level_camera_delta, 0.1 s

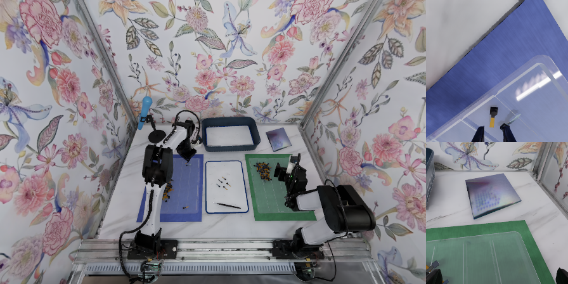R 398 783 503, 21 30 93, 98 -9 -19, 94. L -135 833 577, 0 100 -1, 75 -1 -66, 16. Camera 873, 1 76 64, 100 -1 0

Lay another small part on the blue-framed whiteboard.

R500500500 L500510501501478499499
